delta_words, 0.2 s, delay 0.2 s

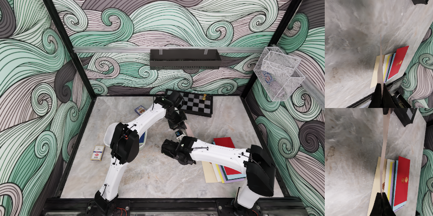R 156 755 366, 38 75 55, 79 -56 22, 1. L 124 744 494, 59 81 -3, 79 -57 23, 1. Camera 884, 0 76 65, 100 0 0

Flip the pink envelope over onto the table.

R right 4 up 1 away 1 tipaway 0 close 1 L down 1 tipaway 0 close 1
